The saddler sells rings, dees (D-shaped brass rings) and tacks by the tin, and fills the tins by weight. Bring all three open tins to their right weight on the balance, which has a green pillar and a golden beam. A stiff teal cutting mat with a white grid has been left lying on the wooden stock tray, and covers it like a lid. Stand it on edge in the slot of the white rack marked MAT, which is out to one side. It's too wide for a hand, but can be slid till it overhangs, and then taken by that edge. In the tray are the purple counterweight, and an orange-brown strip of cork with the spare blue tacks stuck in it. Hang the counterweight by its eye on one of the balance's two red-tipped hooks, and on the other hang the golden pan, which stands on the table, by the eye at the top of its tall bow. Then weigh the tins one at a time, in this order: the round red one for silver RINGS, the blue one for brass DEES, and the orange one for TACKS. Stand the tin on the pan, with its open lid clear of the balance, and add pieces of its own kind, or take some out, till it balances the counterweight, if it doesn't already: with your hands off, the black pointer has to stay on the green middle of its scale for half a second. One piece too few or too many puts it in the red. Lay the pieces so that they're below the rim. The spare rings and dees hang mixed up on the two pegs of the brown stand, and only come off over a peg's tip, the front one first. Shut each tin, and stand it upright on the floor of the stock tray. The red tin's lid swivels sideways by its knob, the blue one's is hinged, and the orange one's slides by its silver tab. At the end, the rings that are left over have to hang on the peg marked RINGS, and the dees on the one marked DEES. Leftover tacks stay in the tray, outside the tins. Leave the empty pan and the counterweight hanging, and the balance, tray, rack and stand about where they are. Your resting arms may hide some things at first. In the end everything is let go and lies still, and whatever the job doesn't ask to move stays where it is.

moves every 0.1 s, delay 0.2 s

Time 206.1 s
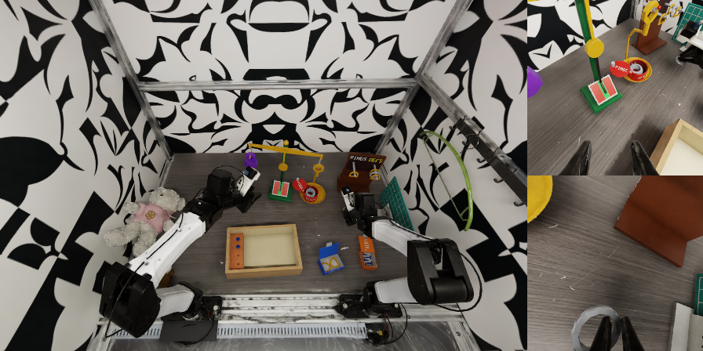C552 R597713376511576564591467524008 L496669370564551557567499426032

R493517497500495502493
R495515497501496501493
R496512499502496501493
R497512498502497501493
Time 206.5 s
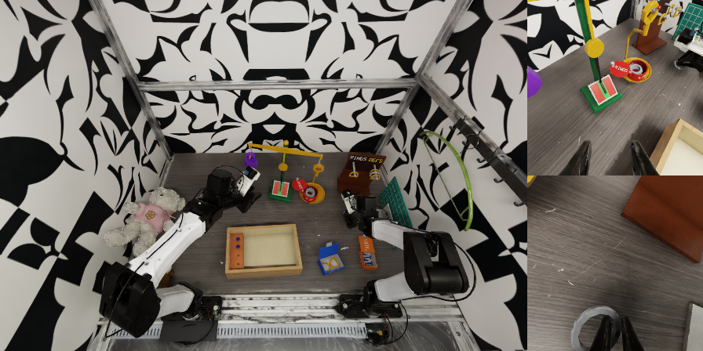C552 R597718376508577563591468527008 L496669370564551557567499426032

R497510497501497501493
R497509497501497501493
R497509498501497501493
R497510497
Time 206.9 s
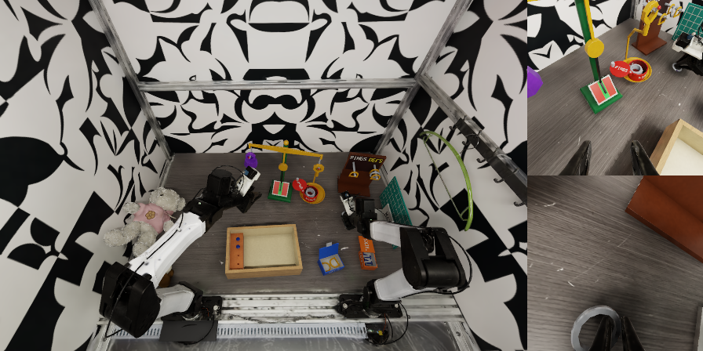C552 R596720376508576564591468527008 L496669370564551557567499426032

R498511495
R498509495
R498507496
R498505496
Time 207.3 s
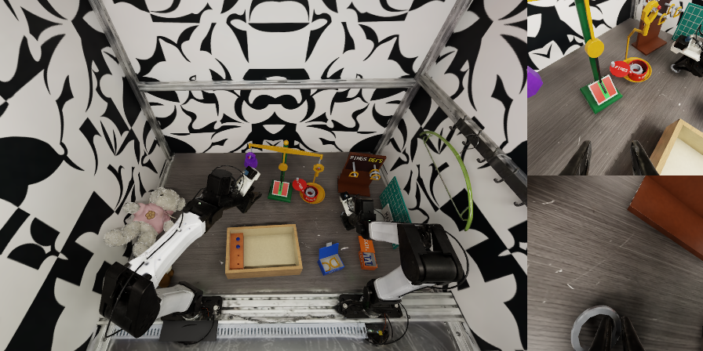C552 R596723376508576564591468527007 L496669370564551557567499426032

R498504496500498501514
R498504495500498501510
R498504494500498501508
R498504495
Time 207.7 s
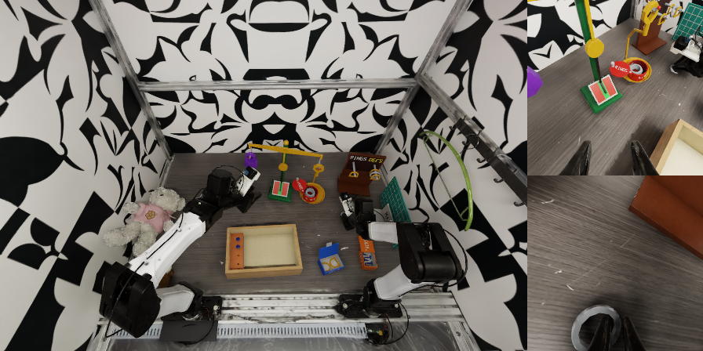C552 R596723377507576565591468527018 L496669370564551557567499426032

R499502497
hold
hold
hold
